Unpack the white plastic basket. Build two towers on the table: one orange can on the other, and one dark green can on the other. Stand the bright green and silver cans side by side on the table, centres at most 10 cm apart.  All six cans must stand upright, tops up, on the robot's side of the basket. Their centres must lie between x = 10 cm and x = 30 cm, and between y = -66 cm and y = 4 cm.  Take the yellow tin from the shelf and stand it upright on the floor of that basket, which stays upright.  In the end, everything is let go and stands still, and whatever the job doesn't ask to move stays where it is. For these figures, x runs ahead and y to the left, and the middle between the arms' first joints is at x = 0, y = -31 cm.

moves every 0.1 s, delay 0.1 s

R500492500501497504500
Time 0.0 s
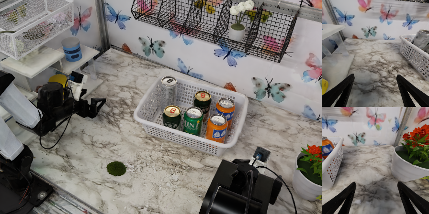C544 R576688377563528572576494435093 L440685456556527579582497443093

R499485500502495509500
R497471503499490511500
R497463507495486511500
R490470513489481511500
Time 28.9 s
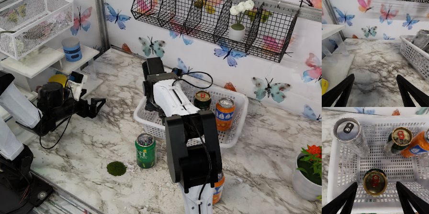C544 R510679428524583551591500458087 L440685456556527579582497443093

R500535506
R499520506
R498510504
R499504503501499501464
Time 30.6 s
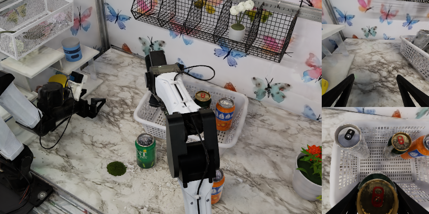C544 R511669431522583550591500459066 L440685456556527579582497443093

R495429486501497500490
R490424479502496500490
R485424475504495500490
R480448460501494500490
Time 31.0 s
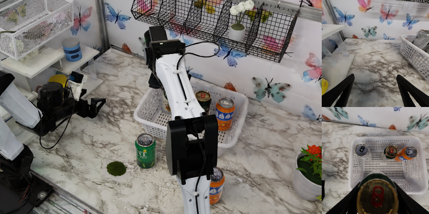C544 R511653430521583552592501461066 L440685456556527579582497443093

R475466454499493499490
R475483451499493499490
R476479452504493501490
R477471456510494503490
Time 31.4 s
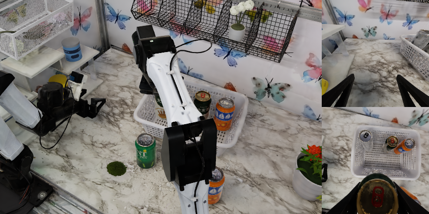C544 R503654414520588542595493470066 L440685456556527579582497443093

R477466463515495504490
R475467468516496505490
R474473469515496505490
R476477470514497504490
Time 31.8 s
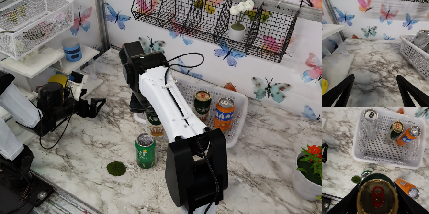C544 R497654402516588544597494477066 L440685456556527579582497443093

R478479469513498504490
R479478469513498504490
R479478469513498504490
R480483470513498504490
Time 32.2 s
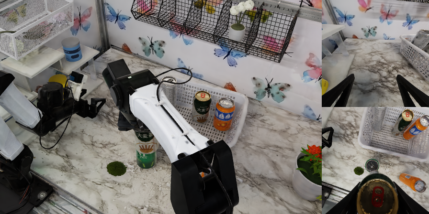C544 R489657388512588546599495484066 L440685456556527579582497443093

R482488471512498504490
R484496475512498504490
R486501480512498505490
R488507487512498505490
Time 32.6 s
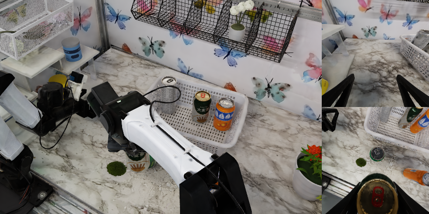C544 R484663377510588547599494490066 L440685456556527579582497443093

R489510494512498506490
R491512502512498506490
R491513507513498507490
R491510510513497507490
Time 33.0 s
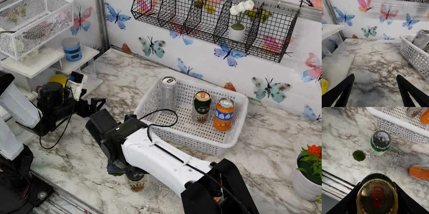C544 R483678371509588546600493494066 L440685456556527579582497443093

R489505512513497507490
R488496514513497507490
R487491515512497507490
R488490514511497507490
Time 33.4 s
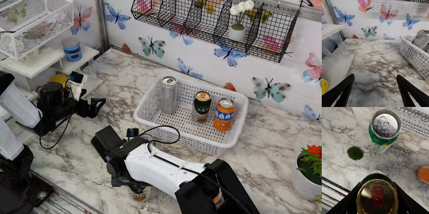C544 R483687371506587549600495496066 L440685456556527579582497443093

R489487512510497506490
R490488510509498505490
R490488510508498505490
R491489510508498505490
